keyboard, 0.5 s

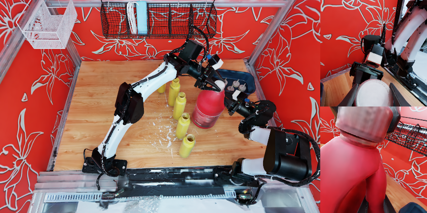R 295 662 462, -74 -2 67, 64 -32 70, 15. L 252 571 447, 83 14 -54, -55 -1 -84, 46. Camera 871, 1 86 51, 100 -1 0

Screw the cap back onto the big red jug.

R> a1 s2 q1 x15 L> a1 r2 s1 i1 q20 l1 x6
